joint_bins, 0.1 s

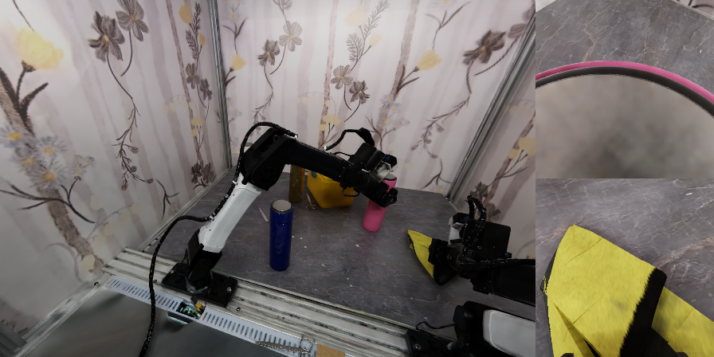R joints -8 49 6 8 1 0, 263 -343 66, 81 -13 -57, -15 -99 0, 49. L joints -50 127 102 -7 0 -1, 403 -181 153, 54 -65 -54, -77 -64 -1, 93. Camera -283 25 536, 84 25 -48, 29 -96 0

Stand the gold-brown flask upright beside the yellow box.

128 115 130 113 128 128 127 128 121 128 117 128 128 235
